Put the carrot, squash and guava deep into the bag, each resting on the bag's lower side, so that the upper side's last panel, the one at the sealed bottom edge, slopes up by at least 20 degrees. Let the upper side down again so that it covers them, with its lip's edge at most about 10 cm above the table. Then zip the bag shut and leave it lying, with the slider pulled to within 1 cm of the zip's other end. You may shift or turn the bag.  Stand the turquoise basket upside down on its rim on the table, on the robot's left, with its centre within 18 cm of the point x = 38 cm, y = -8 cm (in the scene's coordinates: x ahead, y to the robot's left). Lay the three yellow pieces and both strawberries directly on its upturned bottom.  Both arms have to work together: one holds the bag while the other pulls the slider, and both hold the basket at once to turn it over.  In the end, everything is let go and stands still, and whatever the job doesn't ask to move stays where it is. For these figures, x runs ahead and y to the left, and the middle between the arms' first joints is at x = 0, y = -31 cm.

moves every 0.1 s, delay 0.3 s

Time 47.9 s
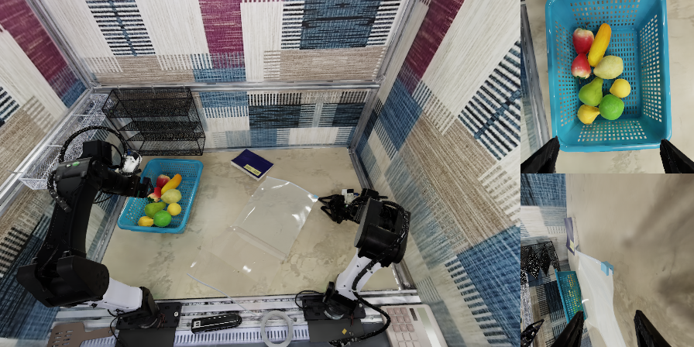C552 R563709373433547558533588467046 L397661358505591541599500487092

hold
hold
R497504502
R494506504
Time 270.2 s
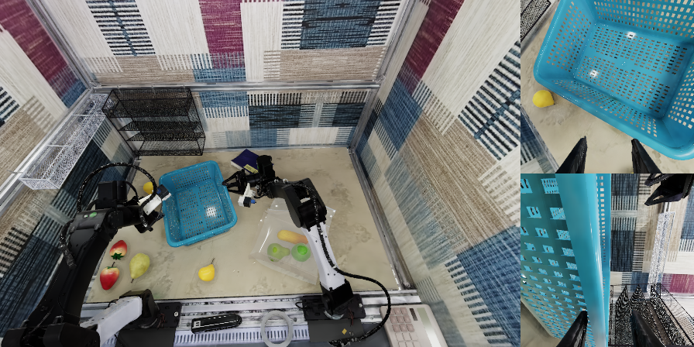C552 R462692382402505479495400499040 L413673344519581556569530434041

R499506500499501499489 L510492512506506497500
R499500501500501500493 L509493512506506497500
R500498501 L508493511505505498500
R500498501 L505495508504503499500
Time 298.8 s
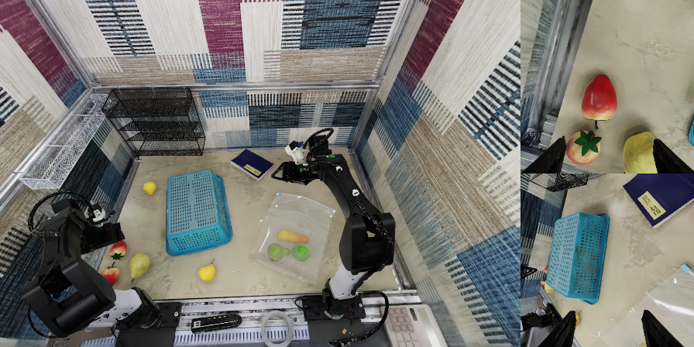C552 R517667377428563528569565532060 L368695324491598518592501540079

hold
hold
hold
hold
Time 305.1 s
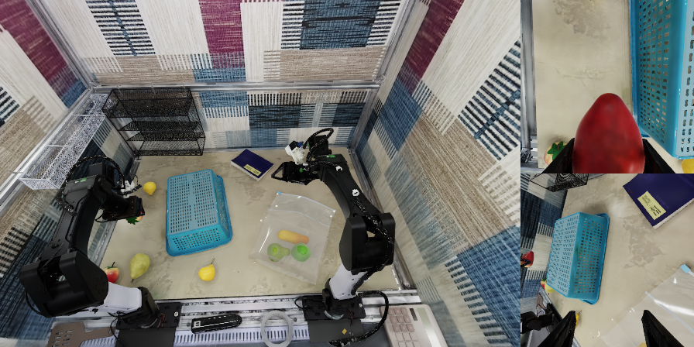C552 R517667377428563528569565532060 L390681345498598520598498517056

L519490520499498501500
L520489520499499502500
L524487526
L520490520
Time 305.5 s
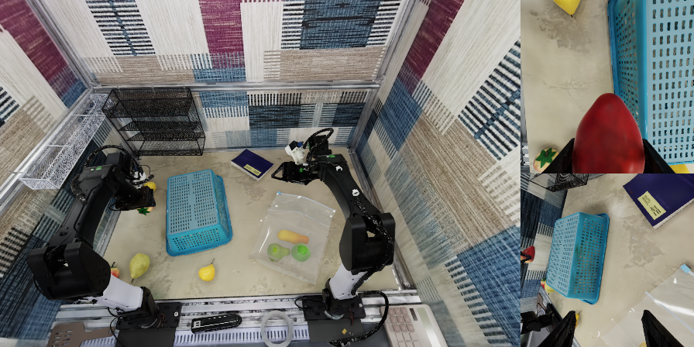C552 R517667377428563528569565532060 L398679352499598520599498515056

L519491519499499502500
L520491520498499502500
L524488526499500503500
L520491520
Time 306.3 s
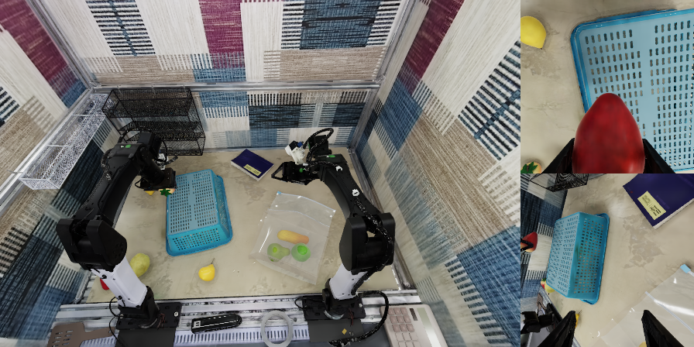C552 R517667377428563528569565532060 L416674369500598520599498511056

L519496516499500502500
L519496517501500502500
L524494525504501502500
L520497518503501502500
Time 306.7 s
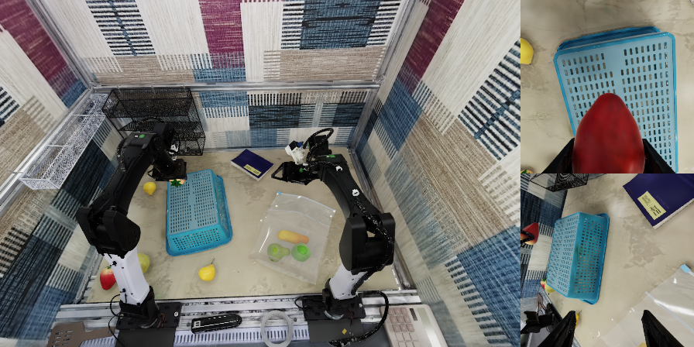C552 R517667377428563528569565532060 L424671377501598521600498508056

L516510515
L511523515499500503500
L511529519500500503500
L509524518
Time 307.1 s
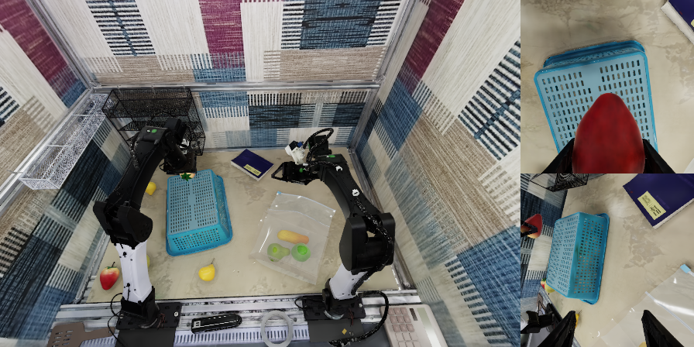C552 R517667377428563528569565532060 L433671384502597524600496505056

L505523513500500503500
L500522509
L497523507499500503500
L497523506499500503500
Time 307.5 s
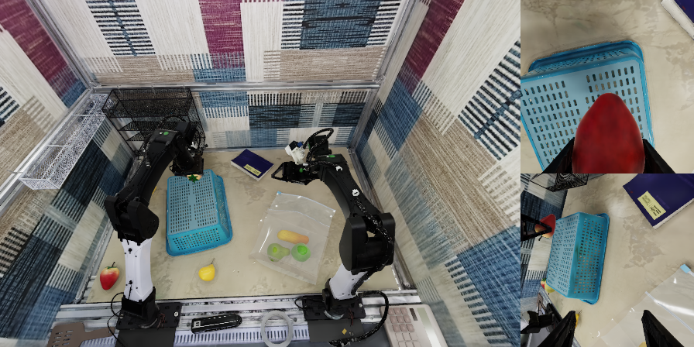C552 R517667377428563528569565532060 L436678387502597522600497505056

L497516507500500503500
L497514507
L496513505
L496515504499500503500
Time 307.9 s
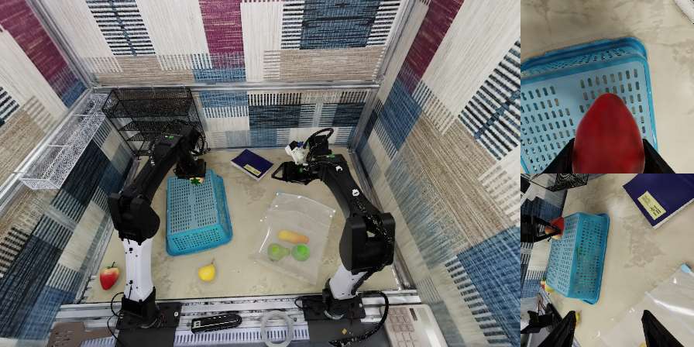C552 R517667377428563528569565532060 L436685388501598520600498505056

L496514504499500503500
L496513505
L496511504499500503500
L496510503499500503500
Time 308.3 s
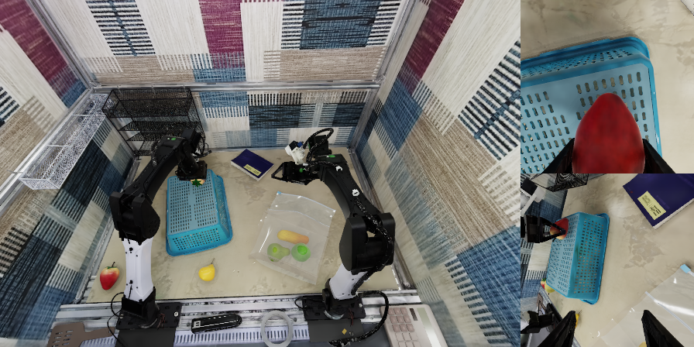C552 R517667377428563528569565532060 L436688388501598520600498505056

L496506503
L496504503500500503517
L496504503500500503517
L495504503500500503511
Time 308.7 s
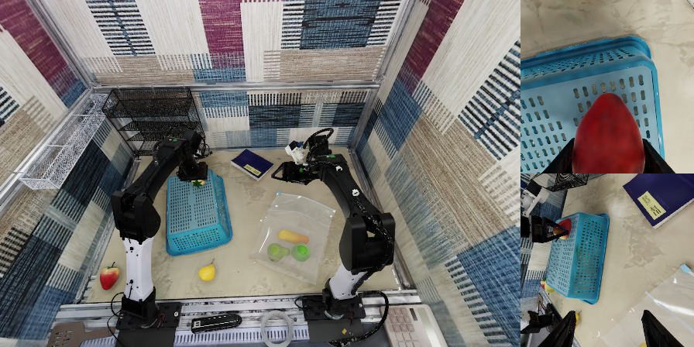C552 R517667377428563528569565532060 L437690389501598519600498505056

L496503502
L497501502
L498499502
L499499501
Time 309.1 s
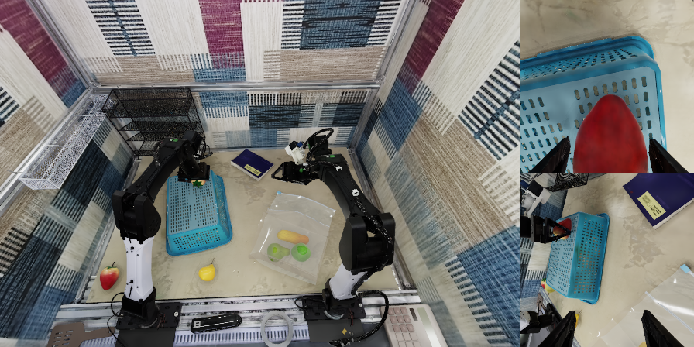C552 R517667377428563528569565532060 L436691389499598518600500505072

hold
L500498501
hold
hold
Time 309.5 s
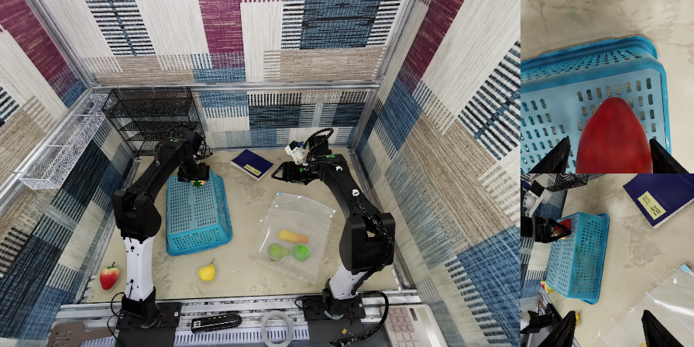C552 R517667377428563528569565532060 L435691389498598519600501505072

hold
hold
hold
hold
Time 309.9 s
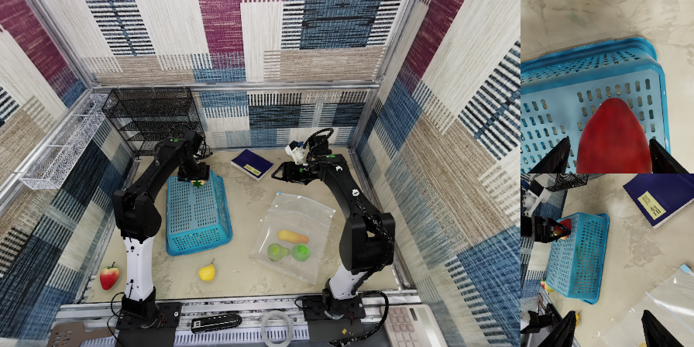C552 R517667377428563528569565532060 L435691389498598519600501505072

L500478498503500499500
L501456497507500498500
L500437495511499497500
L499426492514497496500
L496419488516496496500
L493413488517496496500
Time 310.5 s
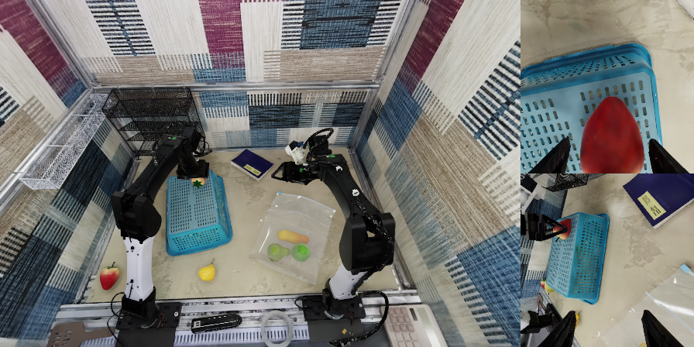C552 R517667377428563528569565532060 L436684391499597524600500505072

L478436490511495498500
L465462491504495500500
L459488490497495502500
L455504493495496503500
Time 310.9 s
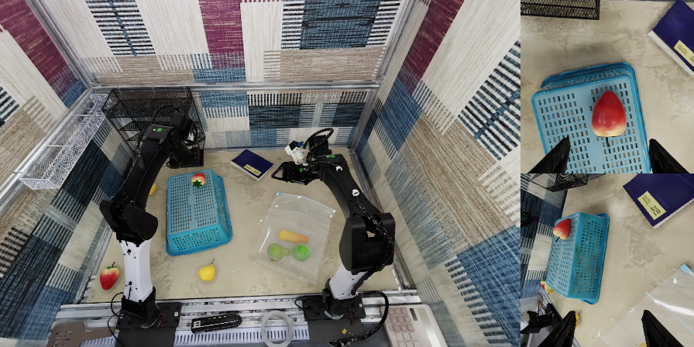C552 R517667377428563528569565532060 L435661391502591540600495505072

L460512496495498502500
L463519498495500502500
L464516500497500501500
L464510503500500500500
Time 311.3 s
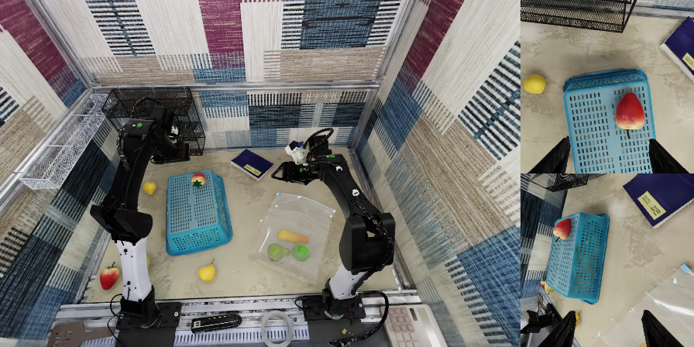C552 R517667377428563528569565532060 L421662390497593536599499512072

L465506504502500499500
L465508504502500499500
L465510504501500499500
L466510505501500498500
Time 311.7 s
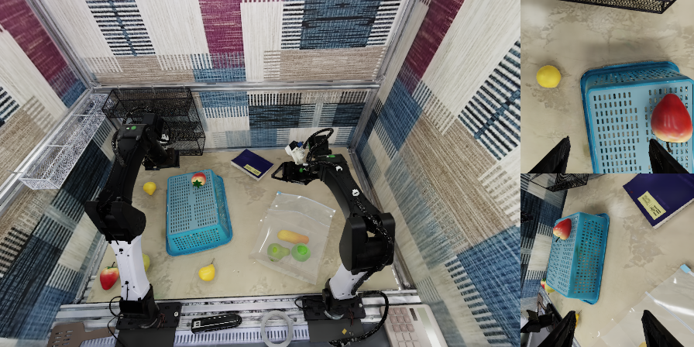C552 R517667377428563528569565532060 L410670390494596528599502514072

L466513506
L465520506502500498500
L466526506
L467526507503501499505
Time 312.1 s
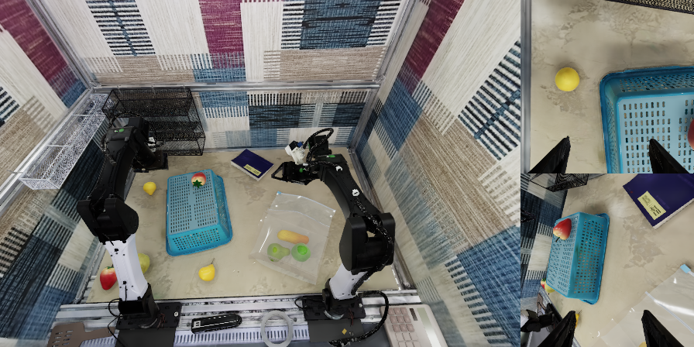C552 R517667377428563528569565532060 L395674391493596528598502517072

L467524510505501499505
L470524510505500499500
L479515509505501499500
L486516510505501499500
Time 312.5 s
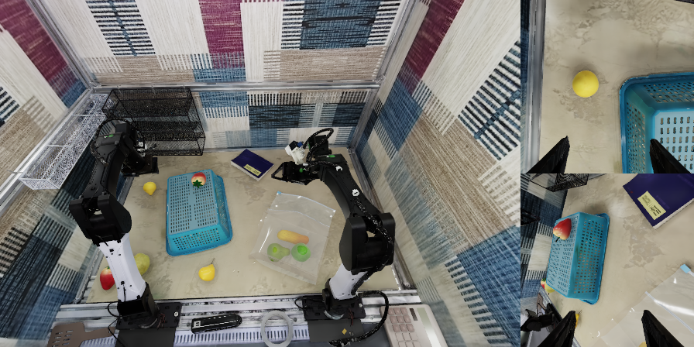C552 R517667377428563528569565532060 L385682391493596526598502519075

L492519508503501498500
L494522506502501498500
L493519505
L493517505502500498500
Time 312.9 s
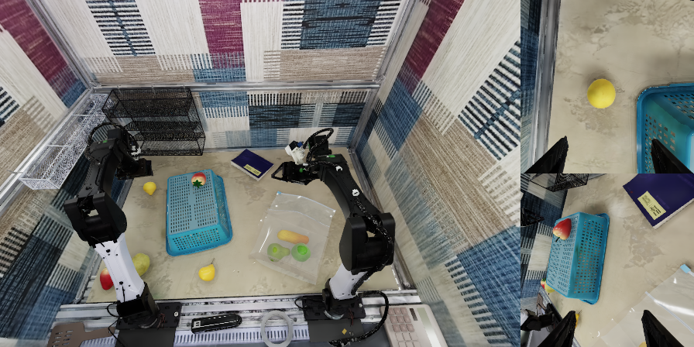C552 R517667377428563528569565532060 L377688392492595529598503520076

L495514504503500498500
L496514504
L497513503
L496510503
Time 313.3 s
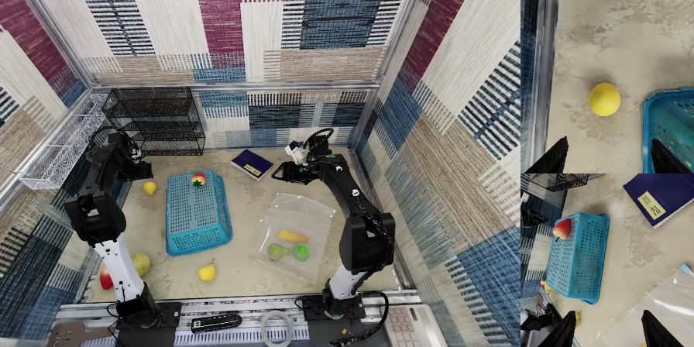C552 R517667377428563528569565532060 L374692394492595530598502520076

L496510503
L498510501
L499508500
L501507500
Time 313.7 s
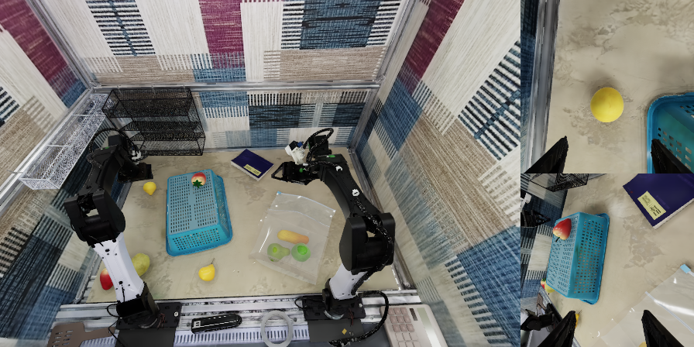C552 R517667377428563528569565532060 L373694394492595531598502520076

L501507499
L501506499
L501506499
L501504499
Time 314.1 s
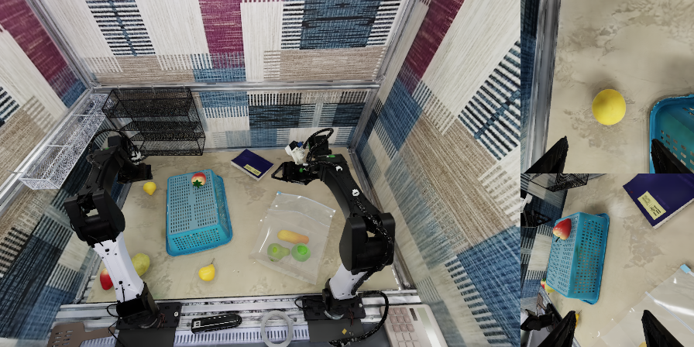C552 R517667377428563528569565532060 L372695394491594532598502520076

hold
hold
hold
hold
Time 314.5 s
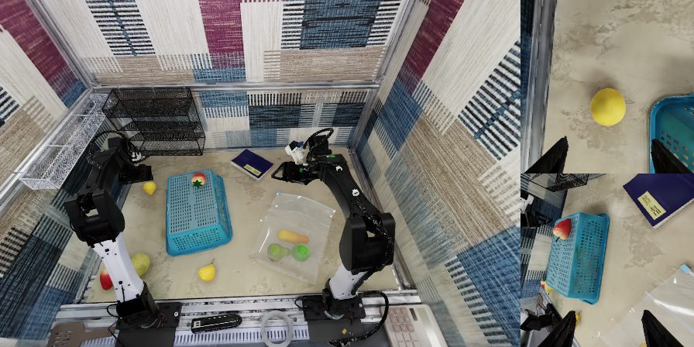C552 R517667377428563528569565532060 L373697394493595531598501520076

hold
hold
L498513502500496501500
L496527504500493501500
